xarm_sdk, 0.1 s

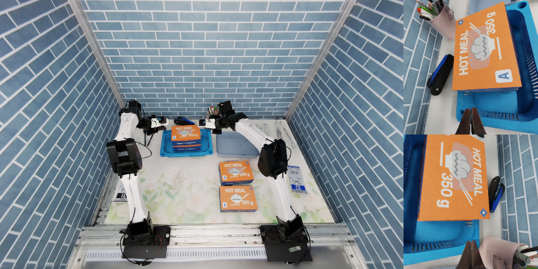R 522 29 165, 37 65 -67, 86 4 51, 0. L 513 275 170, 31 -69 -65, -92 -5 -39, 0. Camera -131 69 876, 64 -1 -76, -1 -100 1
right.set_servo_cartesian([522.0, 28.8, 165.3, 142.4, -32.6, 115.5])
right.set_gripper_position(0)
left.set_servo_cartesian([512.6, 274.6, 170.3, -149.2, -40.6, -108.0])
left.set_gripper_position(0)

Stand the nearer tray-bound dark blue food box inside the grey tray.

right.set_servo_cartesian([522.4, 31.0, 163.4, 142.4, -32.8, 115.6])
left.set_servo_cartesian([513.9, 273.3, 165.5, -150.0, -40.9, -107.6])
